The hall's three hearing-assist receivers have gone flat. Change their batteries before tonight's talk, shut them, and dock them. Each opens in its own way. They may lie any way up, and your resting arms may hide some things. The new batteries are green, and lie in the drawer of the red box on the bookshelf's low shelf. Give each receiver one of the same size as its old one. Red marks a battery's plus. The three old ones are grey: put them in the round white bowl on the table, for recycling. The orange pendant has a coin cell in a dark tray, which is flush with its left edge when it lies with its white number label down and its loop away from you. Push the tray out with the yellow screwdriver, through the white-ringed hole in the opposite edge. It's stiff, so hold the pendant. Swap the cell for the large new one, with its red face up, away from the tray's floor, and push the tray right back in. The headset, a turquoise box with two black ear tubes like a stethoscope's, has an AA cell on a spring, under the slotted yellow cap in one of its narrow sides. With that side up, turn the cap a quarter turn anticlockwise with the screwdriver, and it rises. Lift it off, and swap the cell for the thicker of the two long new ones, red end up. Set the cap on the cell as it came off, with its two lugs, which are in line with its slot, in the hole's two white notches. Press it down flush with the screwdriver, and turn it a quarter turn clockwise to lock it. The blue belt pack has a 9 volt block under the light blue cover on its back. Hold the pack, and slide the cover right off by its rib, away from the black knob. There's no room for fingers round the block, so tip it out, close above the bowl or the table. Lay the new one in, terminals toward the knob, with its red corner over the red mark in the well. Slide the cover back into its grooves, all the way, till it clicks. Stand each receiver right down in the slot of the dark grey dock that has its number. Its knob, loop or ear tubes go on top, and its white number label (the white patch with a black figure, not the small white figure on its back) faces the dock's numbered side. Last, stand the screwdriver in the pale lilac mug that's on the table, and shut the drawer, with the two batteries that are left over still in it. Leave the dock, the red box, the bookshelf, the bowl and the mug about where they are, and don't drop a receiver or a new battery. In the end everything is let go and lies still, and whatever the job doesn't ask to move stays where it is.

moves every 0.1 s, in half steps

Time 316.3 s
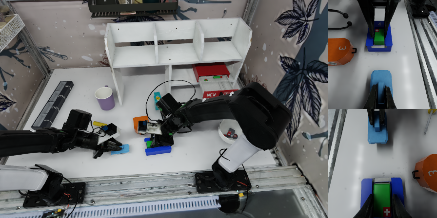C550 R482670348441580492489501599026 L451667343581558510513499401008

R500506500
R502506498
R502506498
R504506496
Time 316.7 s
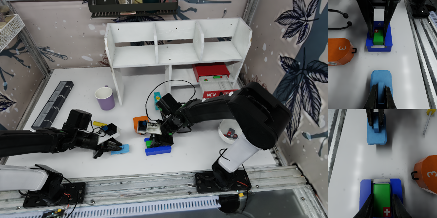C550 R482670349440580493489501599026 L451667343581558510513499401008

R504506496
R504506496
R504506496
R500500500500500500490
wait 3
R502498500
R502498498
R504498498
R504498496
R504500496
R504502496
R504504496
R504506496498500498490
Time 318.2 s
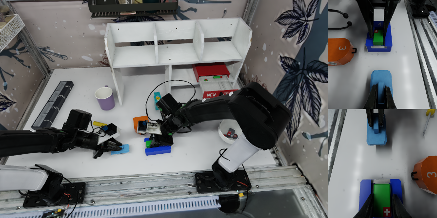C550 R482670349439579493489500599026 L451667343581558510513499401008

R506506496
R506506496
R506506496
R506506496
R506506496
R506506496
R506506496
R504506496
R504506496
R504506496
R504506496
R504506496
R504502496
R504498498500500500490
R504494498502500502490
R504490498
R504490498
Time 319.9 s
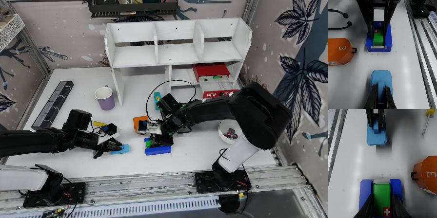C550 R482670349439579493489500599026 L451667343581558510513499401008

R504490498
R504490498
R504490498
R502490498
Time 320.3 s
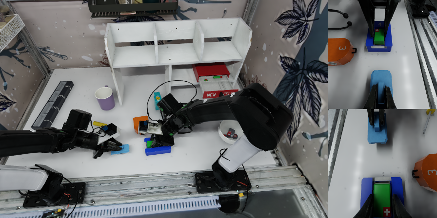C550 R483670348440579493489501599026 L451667343581558510513499401008

R498490500
R494492504504500504490
R492492504506500504490
R492492504504500504490
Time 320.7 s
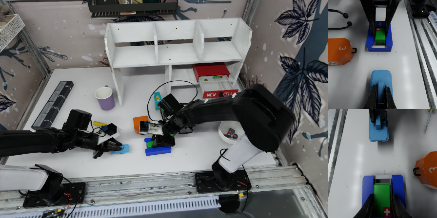C550 R484670348440580493490501599026 L451667343581558510513499401008

R492492506504500504490
R492492508504500504490
R492492508
R492492508
R492492508
R492492508
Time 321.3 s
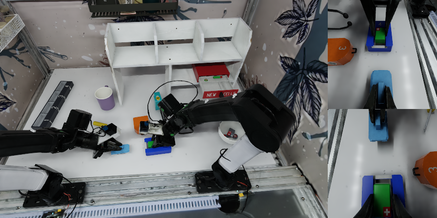C550 R484670348440580493490500599026 L451667343581558510513499401008

R492492506
R494494504
R496494504
R496496502
